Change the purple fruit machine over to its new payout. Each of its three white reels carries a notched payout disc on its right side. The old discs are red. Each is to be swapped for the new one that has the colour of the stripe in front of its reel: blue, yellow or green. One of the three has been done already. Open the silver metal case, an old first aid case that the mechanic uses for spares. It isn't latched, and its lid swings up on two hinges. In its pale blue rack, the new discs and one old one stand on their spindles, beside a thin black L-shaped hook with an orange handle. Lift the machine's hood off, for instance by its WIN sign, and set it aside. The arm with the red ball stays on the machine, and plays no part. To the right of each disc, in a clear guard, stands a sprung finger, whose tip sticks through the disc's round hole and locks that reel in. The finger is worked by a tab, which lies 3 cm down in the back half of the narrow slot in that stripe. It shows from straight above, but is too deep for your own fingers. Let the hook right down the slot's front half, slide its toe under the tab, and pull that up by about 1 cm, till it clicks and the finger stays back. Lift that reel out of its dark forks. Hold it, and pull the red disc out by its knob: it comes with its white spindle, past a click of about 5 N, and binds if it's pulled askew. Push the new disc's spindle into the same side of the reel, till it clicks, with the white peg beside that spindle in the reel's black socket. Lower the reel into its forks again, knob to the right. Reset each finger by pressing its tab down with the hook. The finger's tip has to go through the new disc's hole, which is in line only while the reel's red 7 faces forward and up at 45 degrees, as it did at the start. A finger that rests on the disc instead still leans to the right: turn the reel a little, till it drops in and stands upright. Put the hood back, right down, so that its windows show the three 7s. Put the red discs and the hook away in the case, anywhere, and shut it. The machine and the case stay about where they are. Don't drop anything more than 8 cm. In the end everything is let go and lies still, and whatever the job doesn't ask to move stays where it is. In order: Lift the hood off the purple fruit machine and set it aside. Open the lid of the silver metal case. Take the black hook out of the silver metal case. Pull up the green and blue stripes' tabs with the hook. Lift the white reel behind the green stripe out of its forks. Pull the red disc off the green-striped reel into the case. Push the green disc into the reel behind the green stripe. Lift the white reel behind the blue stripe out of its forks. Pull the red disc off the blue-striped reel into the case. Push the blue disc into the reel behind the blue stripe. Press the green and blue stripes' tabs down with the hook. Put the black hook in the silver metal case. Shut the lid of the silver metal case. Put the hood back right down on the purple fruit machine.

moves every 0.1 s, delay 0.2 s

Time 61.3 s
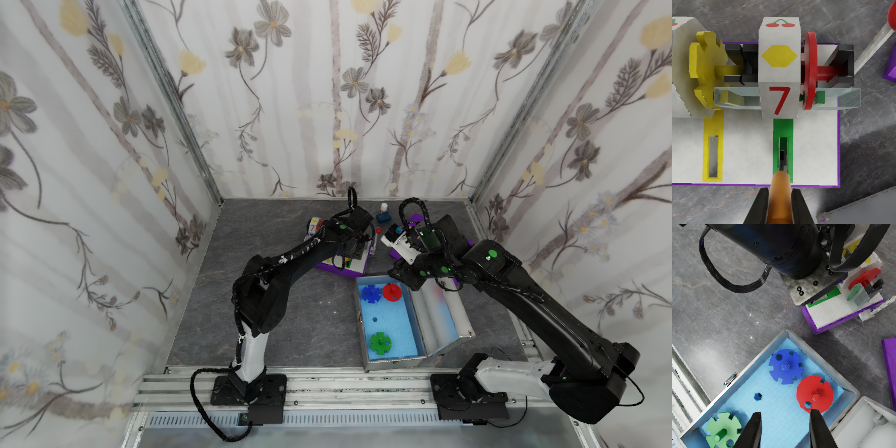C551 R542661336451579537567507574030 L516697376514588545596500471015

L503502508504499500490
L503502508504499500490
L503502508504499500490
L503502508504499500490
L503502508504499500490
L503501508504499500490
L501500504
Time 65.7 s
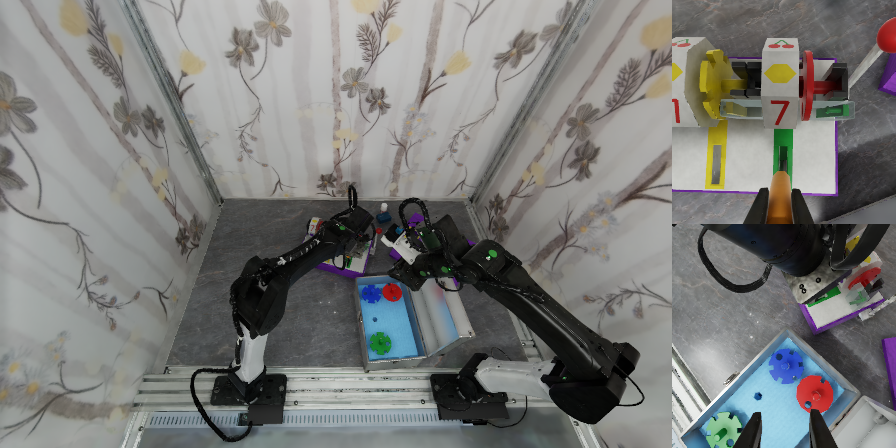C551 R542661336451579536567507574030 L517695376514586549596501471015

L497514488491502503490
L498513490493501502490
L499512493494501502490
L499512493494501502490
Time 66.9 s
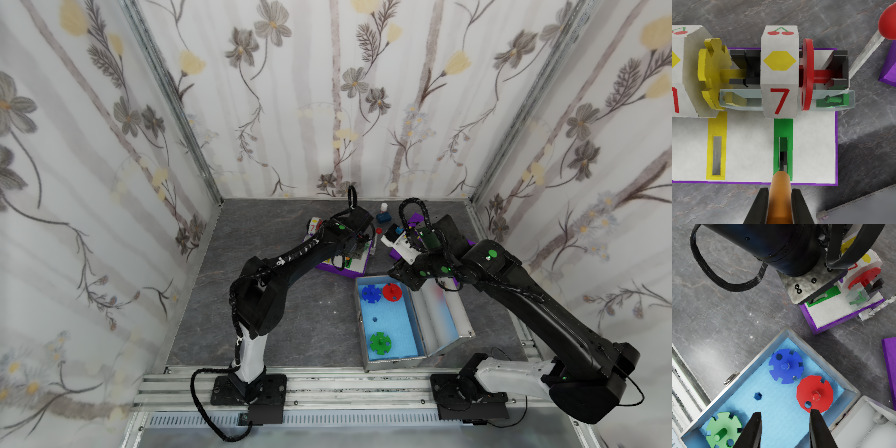C551 R542661336451579536567507574030 L516695375514587546596501471015

L500510499
L500509499
L500509500
L500507500
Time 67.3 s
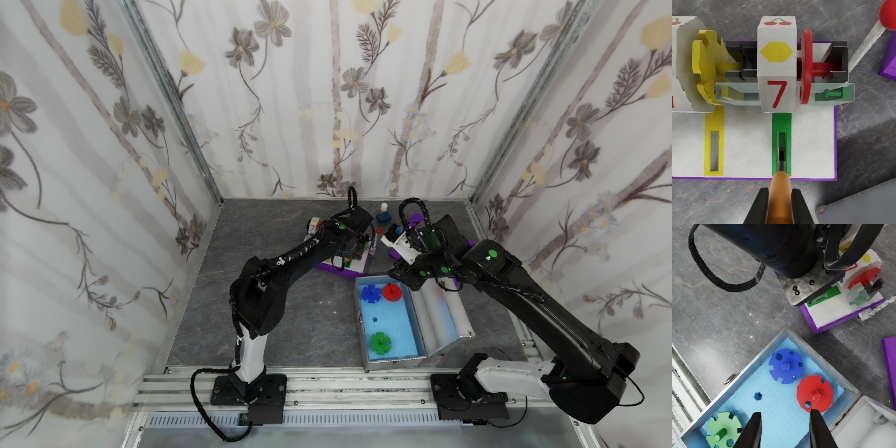C551 R542661336451579536567507574030 L516696374514588544595500470015

L500505500
L500503499
L499502499
L499502499
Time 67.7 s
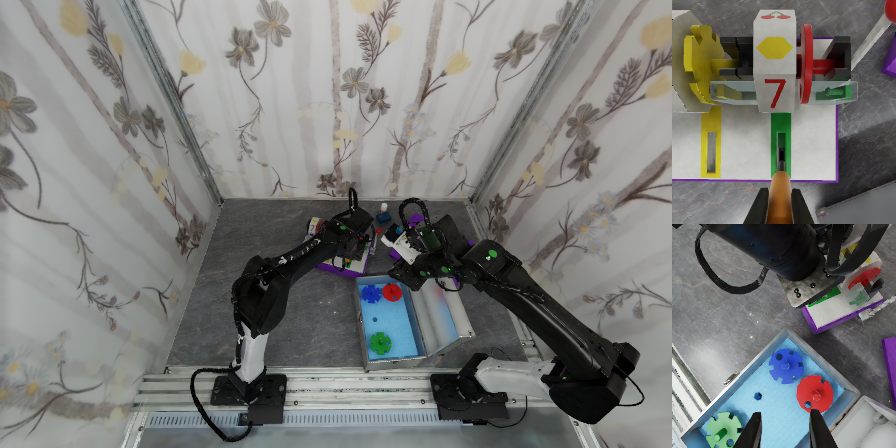C551 R542661336451579536567507574030 L516697374514589544595500470015

L499502499
hold
hold
hold
hold
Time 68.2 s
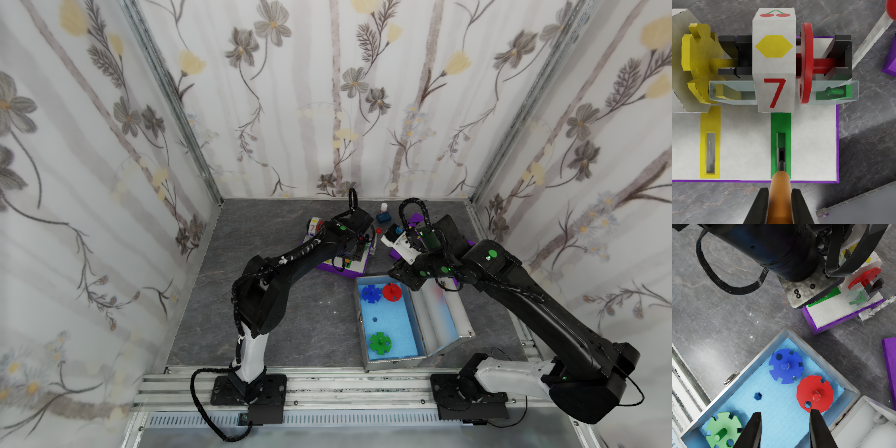C551 R542661336451579536567507574030 L516698374514589544595500470015

L499496499
L498492499501499499490
L498488499
L497484499502499498490
L497477500504499497490
L497471501505499496490
L497462501507499494490
L496456502508499493490
L492452502509499492490
L488452501509499492490
L475462505508499494490
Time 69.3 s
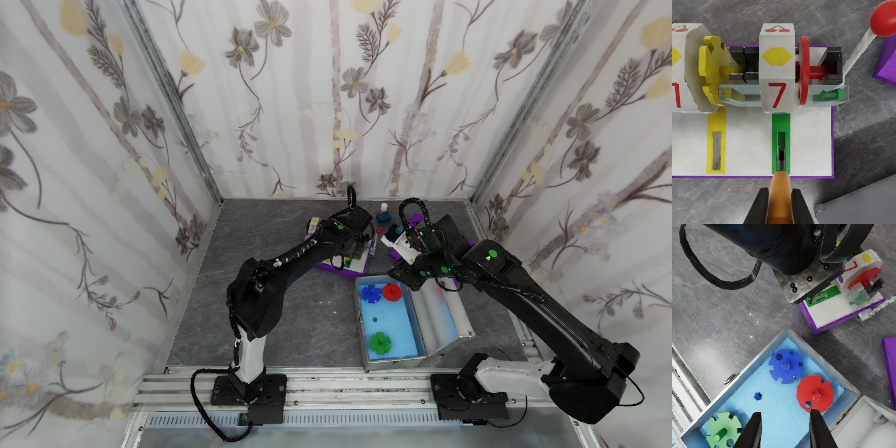C551 R542661336451579536567507574030 L516692374516587547595499470015

L464473508507500496490
L465482510506500498490
L465484513506501498490
L467482514507502497490
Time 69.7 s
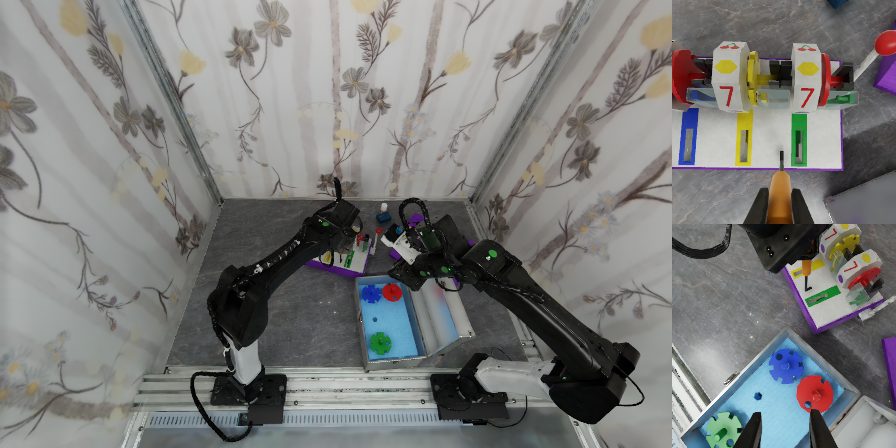C551 R542661336451579536567507574030 L505686375517585550596498472015

L465480514508503496490
L464478515509502496490
L470477514509503497490
L477478513509504497490
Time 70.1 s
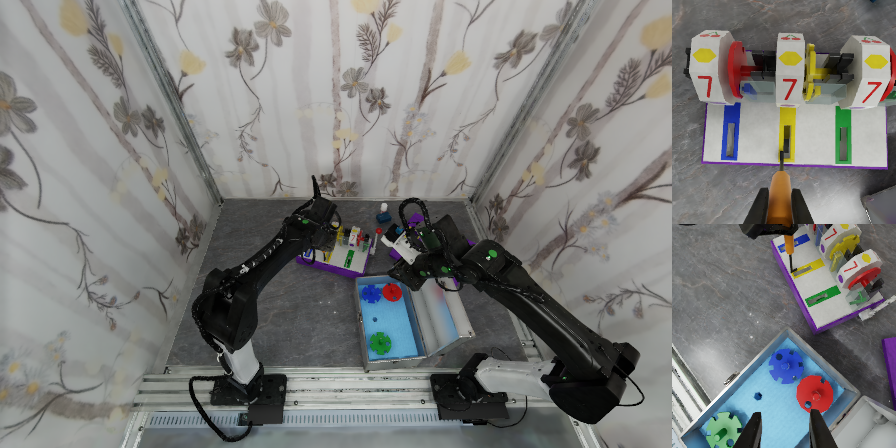C551 R542661336451579536567507574030 L493687378515585550596499473015

L482480511508504497490
L486482509508503497490
L489482509508503497490
L492481508507503497490
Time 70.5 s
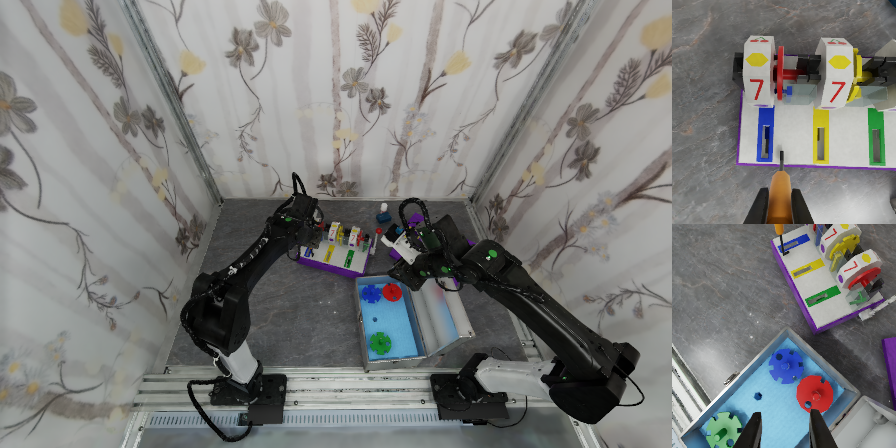C551 R542661336451579536567507574030 L483686381515584552596499472015

L493480509507502497490
L495480508507501497490
L498483507507501497490
L500486508506501497490
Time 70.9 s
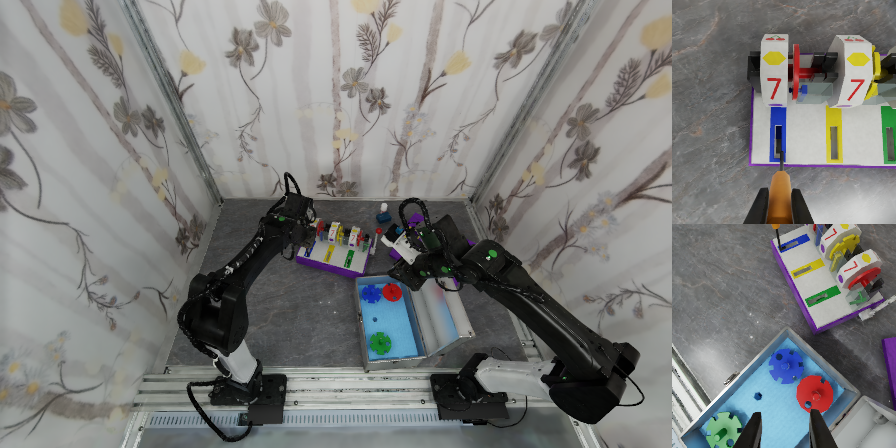C551 R542661336451579536567507574030 L479687382516584552596500471015

L500488508505501497490
L500489508505501497490
L500489508505500498490
L501489507505500498490
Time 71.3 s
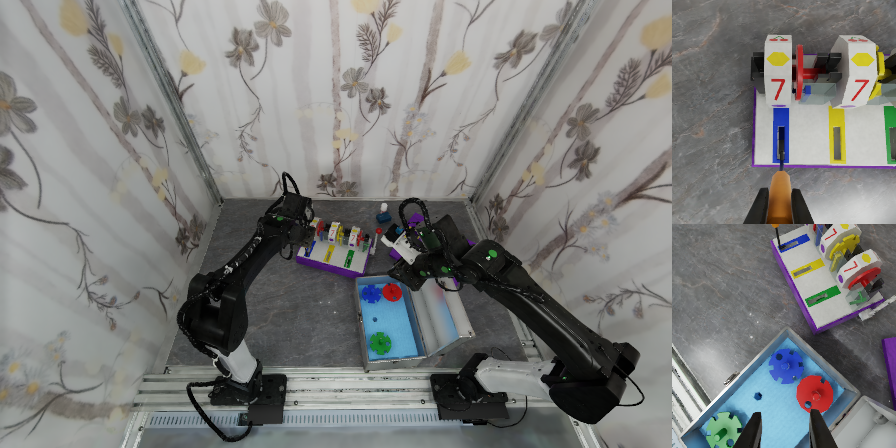C551 R542661336451579536567507574030 L479687382516584552595500470015

L501489507505500498490
L501489507505500498490
L501489507505500498490
L501489507505500498490
L501490506504500498490
L501491504503500498490
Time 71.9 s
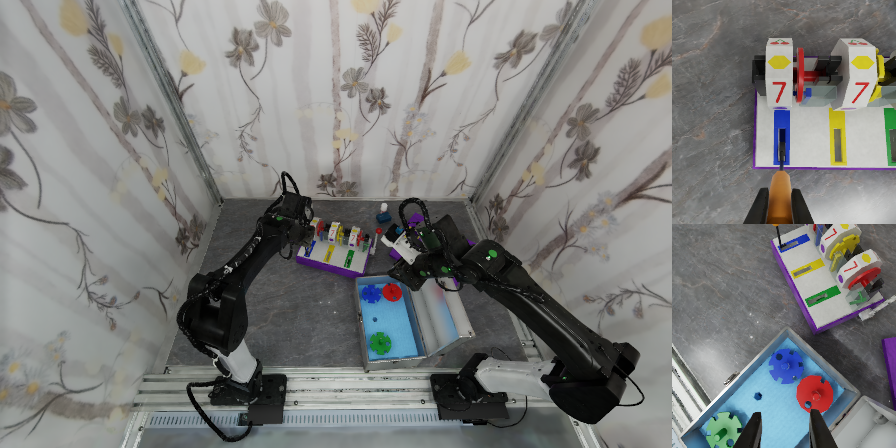C551 R542661336451579536567507574030 L479687383517583553595500470015

L501492502
L501493501
L501493501
L500494501
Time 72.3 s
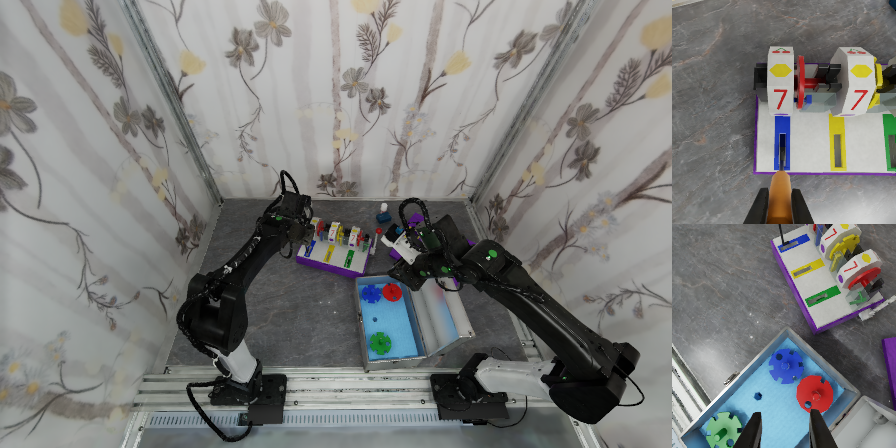C551 R542661336451579536567507574030 L479686384518582554595499470015

L500494501
L500495501
L500496501
L500497501
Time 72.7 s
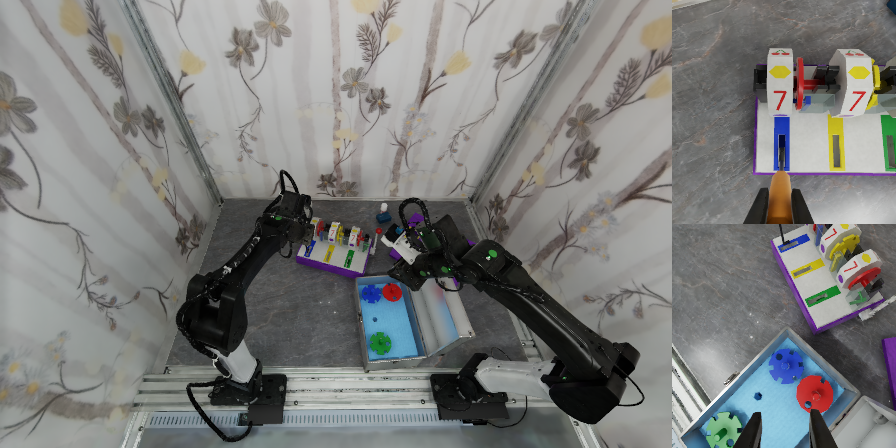C551 R542661336451579536567507574030 L479685384518582555595499470015

hold
hold
hold
hold
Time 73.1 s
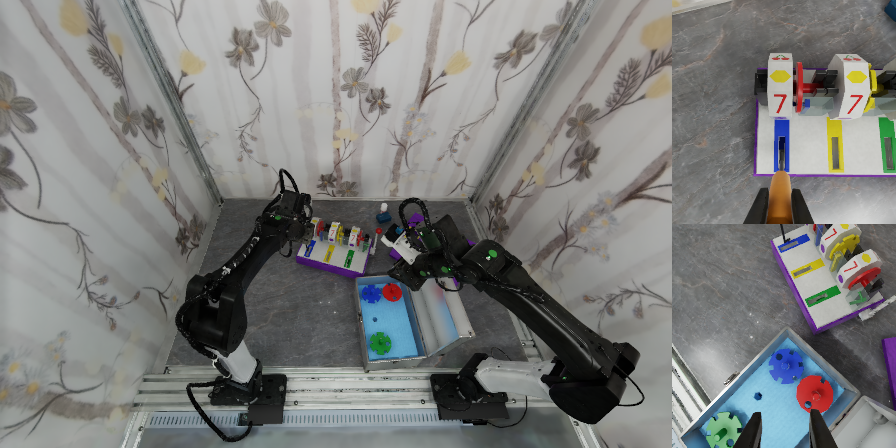C551 R542661336451579536567507574030 L479684384519581555595499470015

hold
L500504499
L499507499498500501490
L499508498
L499511499497500501490
L499514500496500501490
L500515500496500502490
L500518500495500502490
L501521501495500502490
L501522501494500502490
L500524500494500502490
L500524499494500502490
L500523499494500502490
